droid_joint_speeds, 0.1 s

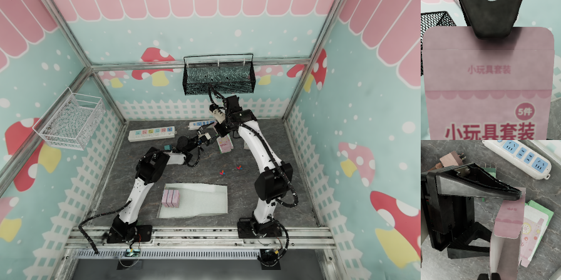R joints 18 100 105 -59 -10 -20, 413 -139 263, 49 34 -80, 63 -77 6, 2. L joints -35 145 90 80 30 28, 465 -121 196, 35 -86 37, -60 -51 -62, 65. Camera -152 -93 922, 60 0 -80, -3 -100 -2

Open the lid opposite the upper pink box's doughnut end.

[-0.20, 0.35, 0.40, -0.41, -0.65, -0.30, 0.99, 0.00, 0.00, -0.01, 0.01, 0.00, 0.00, 0.35]
